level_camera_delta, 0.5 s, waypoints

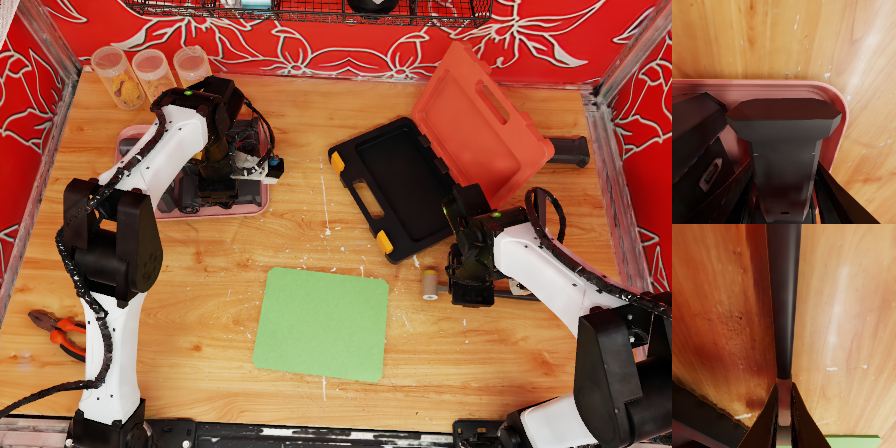R 232 827 249, 3 100 -2, -8 -2 -100, 13. L -196 828 443, 0 100 -2, 8 -2 -100, 59. Camera 852, 1 91 41, 100 -2 0

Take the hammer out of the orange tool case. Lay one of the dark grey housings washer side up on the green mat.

R500500500500500500487 L500497500501500499501
